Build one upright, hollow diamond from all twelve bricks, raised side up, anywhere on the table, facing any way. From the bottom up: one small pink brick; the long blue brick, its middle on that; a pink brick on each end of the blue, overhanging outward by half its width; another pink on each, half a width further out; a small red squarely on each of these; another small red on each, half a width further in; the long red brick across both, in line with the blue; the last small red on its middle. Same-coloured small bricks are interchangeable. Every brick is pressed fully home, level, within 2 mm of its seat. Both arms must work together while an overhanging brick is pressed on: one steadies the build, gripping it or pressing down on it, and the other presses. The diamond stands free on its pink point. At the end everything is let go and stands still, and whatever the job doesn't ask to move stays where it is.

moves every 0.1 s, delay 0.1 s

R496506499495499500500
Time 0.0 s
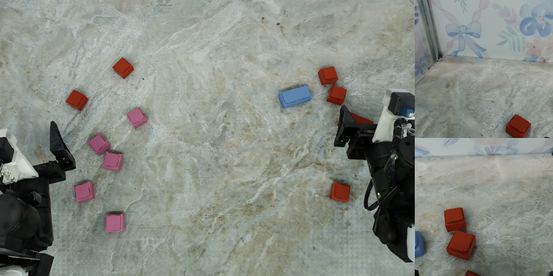C573 R573662313505534594600495497093 L418649304476513596597507523093

R493512498491497500500
R485516500485494499500
R477514505482491499500
R467511510478488499500
R462514510474486499500
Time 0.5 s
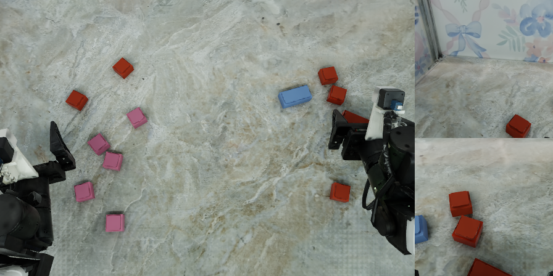C573 R568666314500548588600494503093 L418649304476513596597507523093

R461518508472485498500
R462522505471485498500
R465522502472486498500
R467518502475487498500
R472514502479489499500
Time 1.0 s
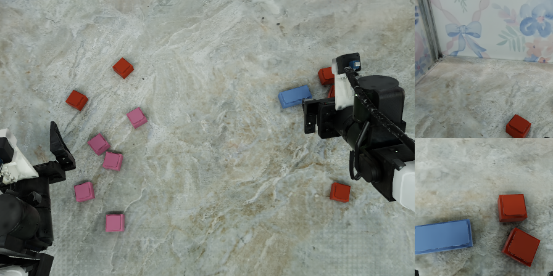C573 R554668322488570570598495522093 L418649304476513596597507523093

R475511502481490499500
R480510501485492499500
R482509502489493499500
R487509499492495499500
R490508500494496500500
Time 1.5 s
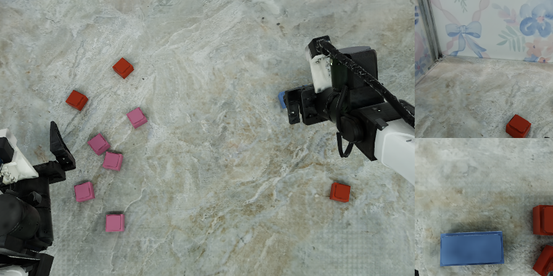C573 R547670325484579559596498529093 L418649304476513596597507523093

R493505500496497500500
R495502500498497500500
R495500500
R495499500
R495499500
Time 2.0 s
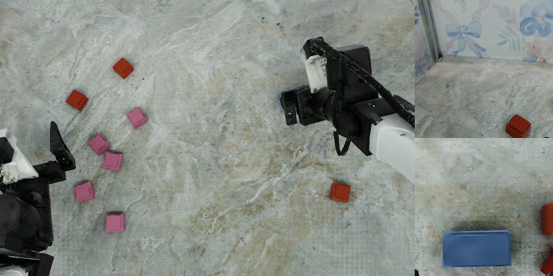C573 R546672325483581556595498531093 L418649304476513596597507523093

R495499500
R496499501
R497500501
hold
hold
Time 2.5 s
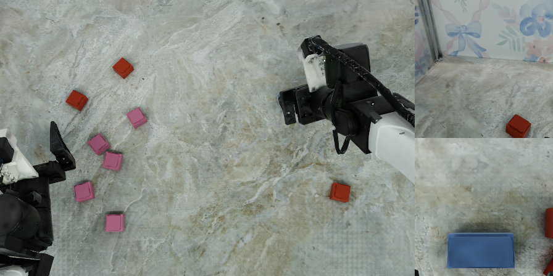C573 R545672325482581555595499533093 L418649304476513596597507523093

hold
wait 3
R499502503
R498505506501500500500
R497510508
R497513509
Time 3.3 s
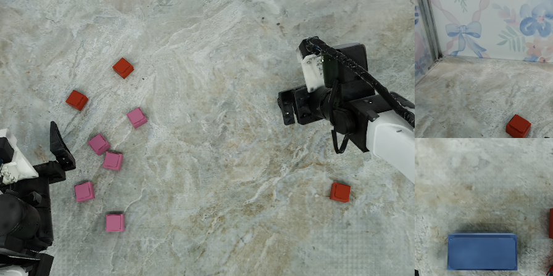C573 R545673325482582554594499533093 L418649304476513596597507523093

R497512511
R497510512503500501500
R497507512504500501500
R498504512504500501500
R498503510503500501500
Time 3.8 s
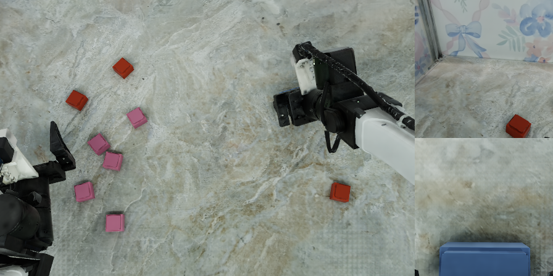C573 R544680327482583552594499533093 L418649304476513596597507523093

R498502509503500501500
R499500507503500501500
R499498505
R499497505
R500497504
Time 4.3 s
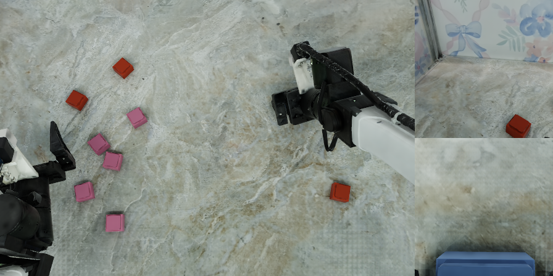C573 R544681328482583553594499534093 L418649304476513596597507523093

R500497504
R500498503
R500499502
hold
hold
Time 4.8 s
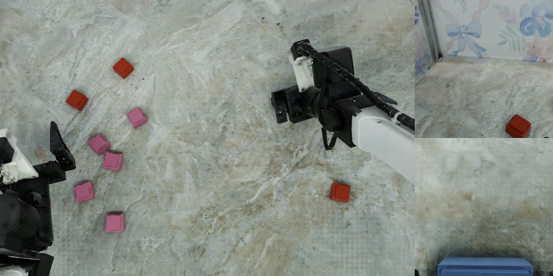C573 R543681329481581555594499534093 L418649304476513596597507523093

hold
R501501499
R501501498
R501501498
R501501498
R501501498
R501501498
R501501499
R501501498
R501501499
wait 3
R500501499500500500460
R500501499499500500460
R500500499500500500460
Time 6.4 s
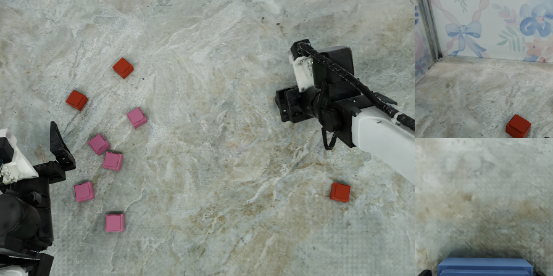C573 R543681329481581555594499534063 L418649304476513596597507523093

R500500500500500500460
R500500500500500500460
R500500500500500500460
R501496497499500499490
R502493494
R500484490498500499490
R498475486
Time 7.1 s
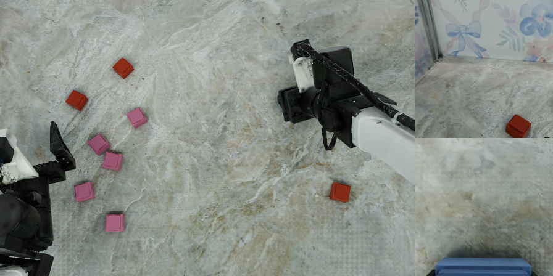C573 R543681329481582554594499534063 L418649304476513596597507523093

R485468485
R471462488
R450467491502499500490
R437471496502499500490
R429476499503498500490
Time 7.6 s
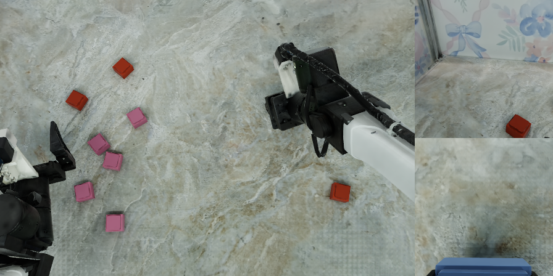C573 R529673322478583551592500540063 L418649304476513596597507523093

R426482500502499500490
R428494498500499499490
R429502496498499498490
R431502495498499497490
R430500497499499497490
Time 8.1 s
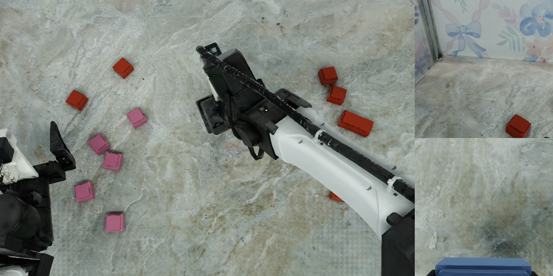C573 R499669320472582550587500549063 L418649304476513596597507523093

R432498497499499497490
R435500496499499497490
R445502496499500497490
R453503497500500497490
R466505499500501498490
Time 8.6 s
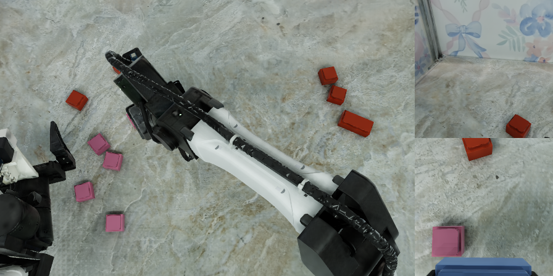C573 R468668318467582548583501556063 L418649304476513596597507523093

R475505501501501498490
R487507502
R493508503501503499490
R498509502501503499490
R499508502501503499490
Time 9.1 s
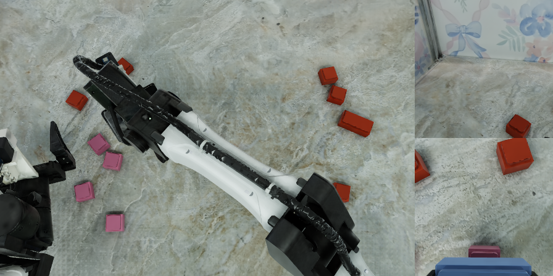C573 R459670317466582547582501558063 L418649304476513596597507523093

R499509502501503499490
R500510501501503499490
R500510501501503499490
R500509502501502499490
R498505502502502499490
R498504503502502499490
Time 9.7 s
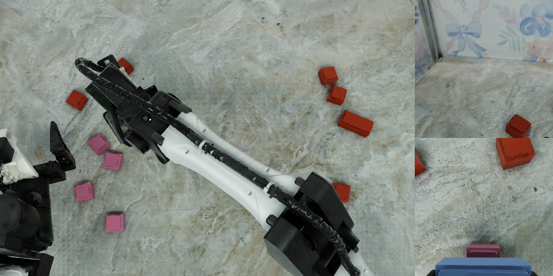C573 R459672317467582546582501557063 L418649304476513596597507523093

R498504503502502499490
R498504503502502499490
R498503502
R497499502
R497495502
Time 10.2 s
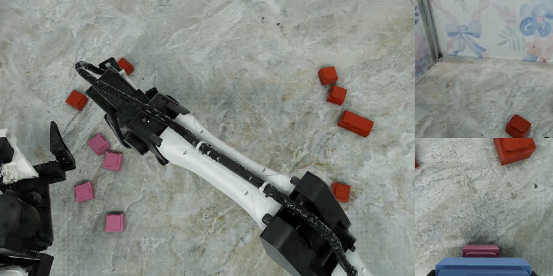C573 R459674317469583547582499557063 L418649304476513596597507523093

R498495503
R499496502
R499497502
R500500500
hold
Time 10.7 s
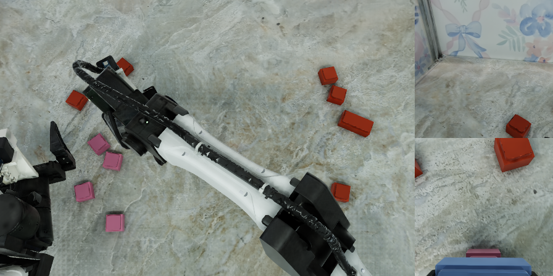C573 R458673318468581549583499556063 L418649304476513596597507523093

R501501499
R502502499
R501505500
R500507500
R500507500
R500506500
R500503501
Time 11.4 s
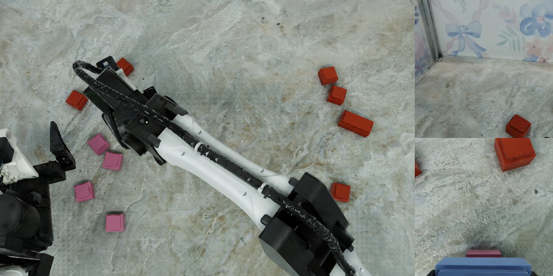C573 R458674318469582548583499556063 L418649304476513596597507523093

hold
hold
R500503500
R501506500
R501506500
R502507499
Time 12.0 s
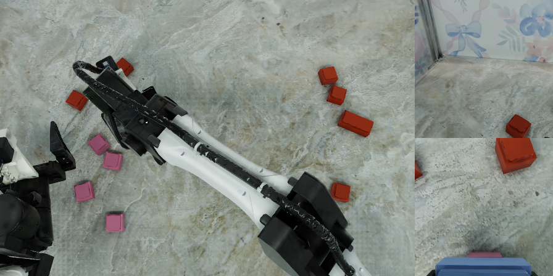C573 R458674318468581549583499556063 L418649304476513596597507523093

R503505498
R503506498
R503506498
R503504498
R502501499
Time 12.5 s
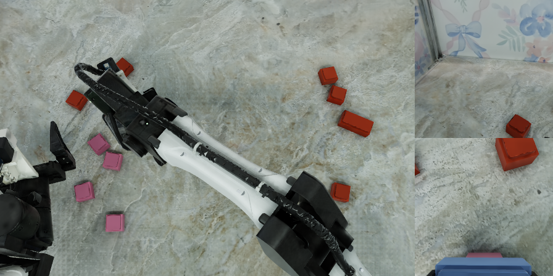C573 R458675318468581549583499556063 L418649304476513596597507523093

R502502499
R503502498
R503502498
R503502498
R503502497
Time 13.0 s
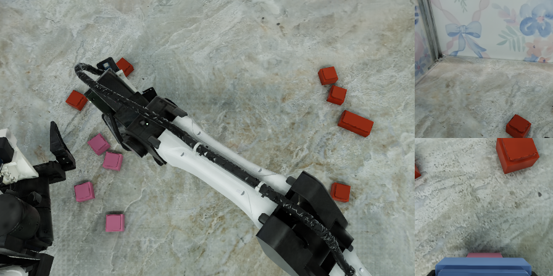C573 R457675318467581550583499556063 L418649304476513596597507523093

R502498498
R501495500
R501494500
R499494501
R497495502
R496496502
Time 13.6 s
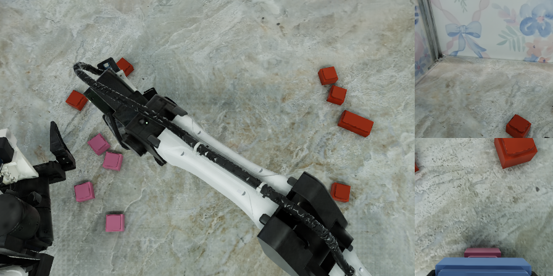C573 R459675318469582548583498556063 L418649304476513596597507523093

R496495503
R495494504
R496495503
R497497502
hold
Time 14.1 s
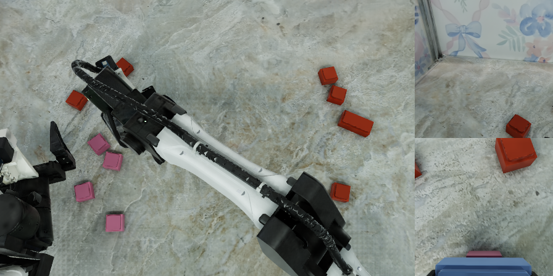C573 R458674318469582548583499556063 L418649304476513596597507523093

hold
R500502500
R501504499
R501504499
R501504499
R501502500
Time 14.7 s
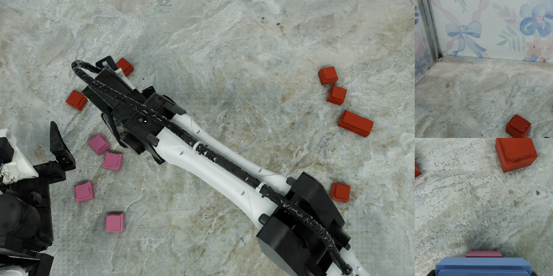C573 R458674318469582548583498556063 L418649304476513596597507523093

R500501500
hold
R499498499
R500498499
R501498499
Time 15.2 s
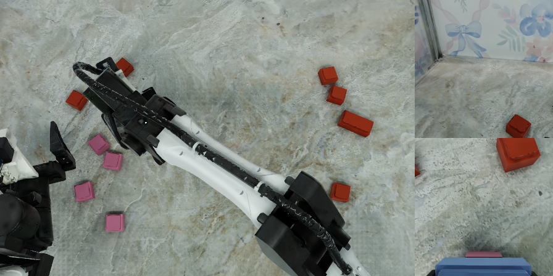C573 R457675318468581549583499556063 L418649304476513596597507523093

R502498498
R502498498
R502498498
R502499498
R502499498
R502499498
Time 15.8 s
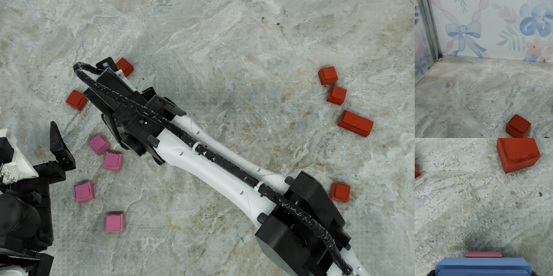C573 R457675318468581549583499556063 L418649304476513596597507523093

R502499499
R502499499
R501499499
R501499498
hold
hold
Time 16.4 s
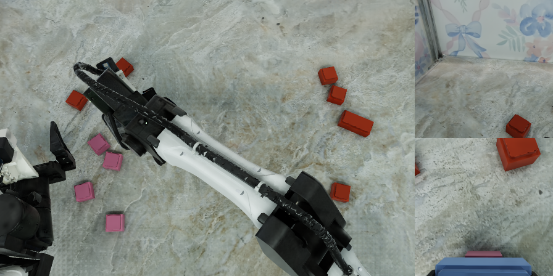C573 R458675318468582548583499556063 L418649304476513596597507523093

hold
hold
R500496501
R500494501
R500494501
R499494501
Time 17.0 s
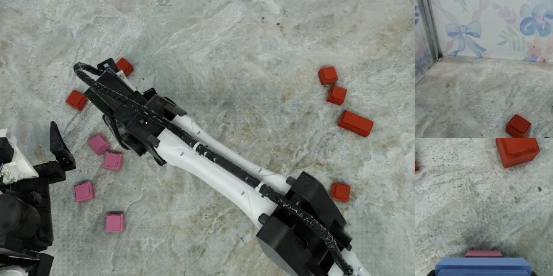C573 R458675317469582548583499556063 L418649304476513596597507523093

R498494502
R497494502
R497494502
R497494502
R498494503
R498494503
R497494503
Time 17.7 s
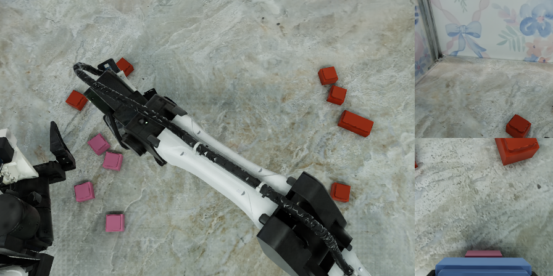C573 R459675317470583547583498556063 L418649304476513596597507523093

R496495503
R496495504502500502490
R497496503502500502490
R497497503
R497498503
R498498503
